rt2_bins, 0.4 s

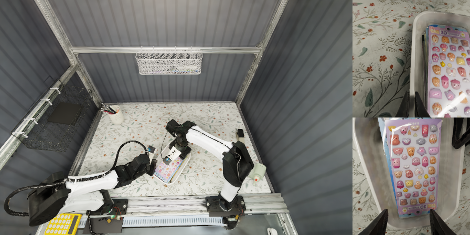R 226 -64 119, -4 15 -99, 67 74 9, 58. L 214 68 64, 60 -46 -66, -52 -84 11, 7. Camera -126 -47 876, 64 -1 -77, -2 -100 0

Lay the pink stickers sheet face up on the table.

0 128 128 128 128 128 127 96 128 128 128 128 128 128 255
